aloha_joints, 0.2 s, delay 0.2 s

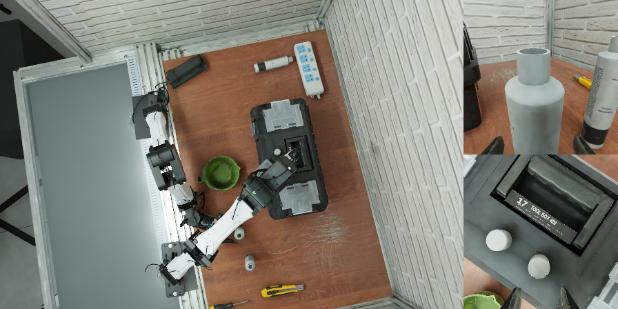R joints 37 127 142 -76 1 0, 415 10 228, 37 29 -88, 60 -80 0, 33. L joints -77 140 70 72 -51 2, 255 -192 80, 90 -43 1, -43 -90 0, 60. Camera 260 -65 1332, 1 13 -99, 99 -12 -1
[-1.336, 2.445, 1.227, 1.256, -0.884, 0.030, 0.63, 0.651, 2.222, 2.473, -1.321, 0.013, -0.002, 0.35]

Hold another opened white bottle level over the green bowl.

[-1.321, 2.471, 1.251, 1.230, -0.868, 0.020, 0.63, 0.651, 2.222, 2.473, -1.321, 0.013, -0.002, 0.35]
